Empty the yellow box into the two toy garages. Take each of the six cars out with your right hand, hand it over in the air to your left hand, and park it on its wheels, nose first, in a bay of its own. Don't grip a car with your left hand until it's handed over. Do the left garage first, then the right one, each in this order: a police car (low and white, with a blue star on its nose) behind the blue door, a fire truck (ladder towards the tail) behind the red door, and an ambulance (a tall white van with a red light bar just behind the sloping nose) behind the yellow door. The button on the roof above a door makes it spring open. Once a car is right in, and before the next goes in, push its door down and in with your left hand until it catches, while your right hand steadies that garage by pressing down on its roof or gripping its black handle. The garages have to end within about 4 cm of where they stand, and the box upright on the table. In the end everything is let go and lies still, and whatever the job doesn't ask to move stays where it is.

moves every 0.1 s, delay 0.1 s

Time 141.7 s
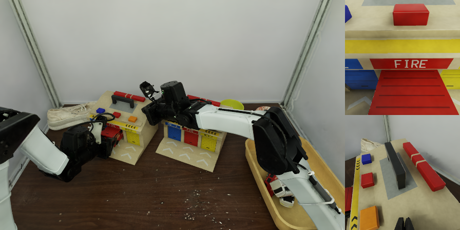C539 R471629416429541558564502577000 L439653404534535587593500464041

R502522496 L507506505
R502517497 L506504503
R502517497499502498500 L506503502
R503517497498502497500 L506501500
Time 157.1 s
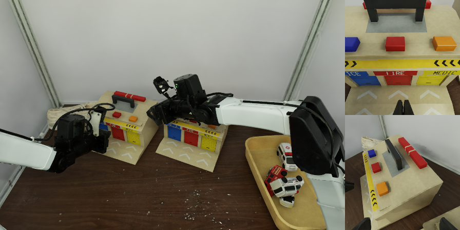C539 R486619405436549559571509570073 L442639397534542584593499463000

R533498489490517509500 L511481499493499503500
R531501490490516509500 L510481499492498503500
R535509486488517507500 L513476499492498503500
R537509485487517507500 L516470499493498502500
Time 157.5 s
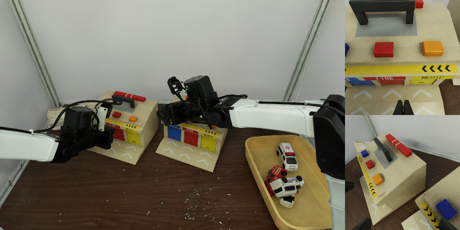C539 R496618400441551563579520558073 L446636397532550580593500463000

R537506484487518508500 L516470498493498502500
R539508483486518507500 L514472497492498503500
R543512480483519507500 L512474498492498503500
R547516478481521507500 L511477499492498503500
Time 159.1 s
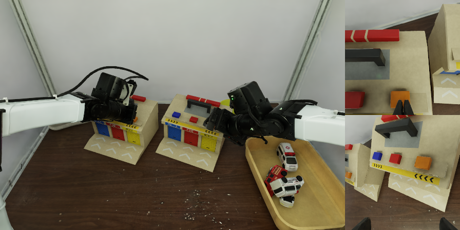C539 R534618380462569562584554492073 L463625408529564572593500463000

R541527478482516502500 L498491503
R543527474481517503500 L498490504
R543526472480518504500 L498490503
R538527474481515503500 L498490504
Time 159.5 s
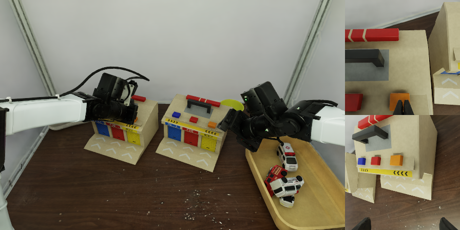C539 R544619376467574559579556474073 L463626408528564571593500463000

R541527473479517504500 L499491503
R542527471478517504500 L499494502
R538528473480515503500 L498498501
R540528470479516503500 L498500500
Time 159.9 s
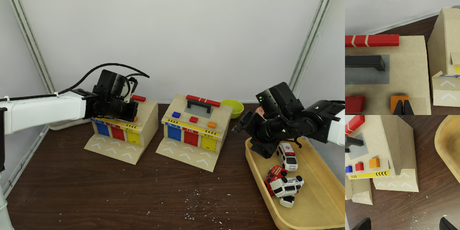C539 R555620371471579554570556456073 L463624409529564572593500463000

R541528468478516504500
R536527471480514503500
R538528468478515504500
R538527465477516505500
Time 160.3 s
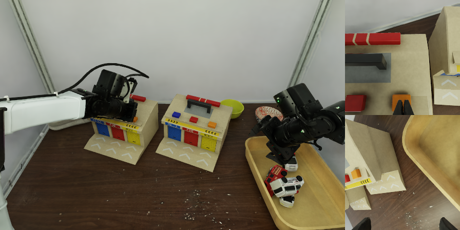C539 R566622366474583548560553440073 L463624409528564571593500464000

R533527469479514504500
R536527466478515504500
R535527464477515505500
R532526467478513505500
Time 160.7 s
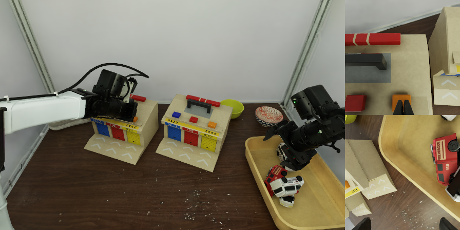C539 R576623361476587542548549427073 L463624409528564571593500464000

R532525465477514505500
R527524465478512506500
R527524465478512506500
R518521470482508505500
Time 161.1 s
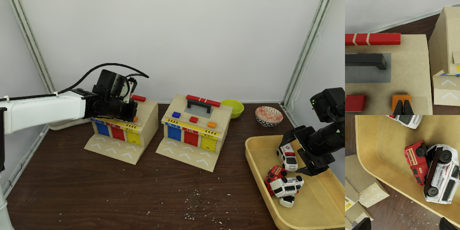C539 R586625356477591535533541415073 L463624409528564571593500464000

R513521471483505505500
R510520473484504505500
R512519474485505504500
R511519475485504504500
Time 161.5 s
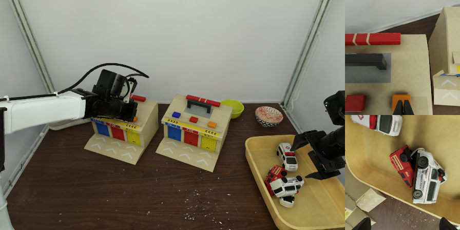C539 R592626353477593530525535410073 L463624409528564571593500464000

R507518476486503504500
R506518478486503504500
R505517478487503504500
R505517479487503504500
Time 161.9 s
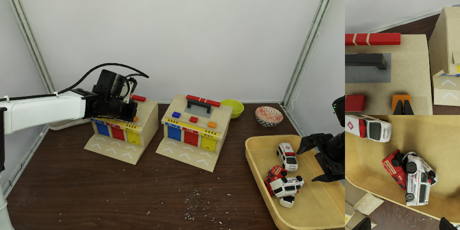C539 R596627350477594526520531407073 L463624409528564571593500464000

R505517480487502504500
R502516481488501504500
R499516483489500504500
R497515484489500504500
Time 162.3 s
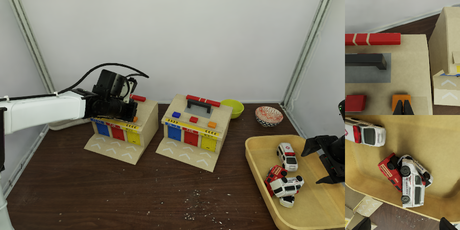C539 R598628349477594525518529406073 L463624409528564571593500464000

R497515485490500504500
R497515486490501504500
R497515486490501504500
R497514487491501503500
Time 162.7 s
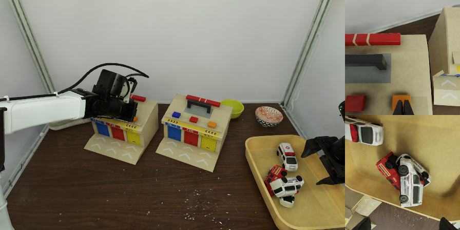C539 R598628348476594523518528406073 L463624409528564571593500464000

R498509490493500502500
R499504495497500501500
hold
hold
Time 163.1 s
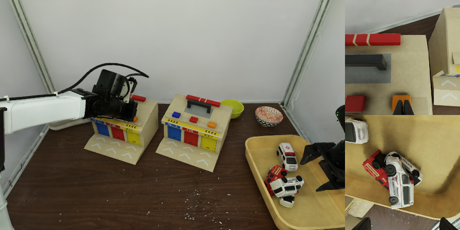C539 R597631345474595516517521404073 L463624409528564572593500464000

hold
R495513506499498501500 L499505501501499499500
R489525512497496502500 L498510501
R486531516497495502500 L498513501502499498500
R485533519500496502500 L497520499
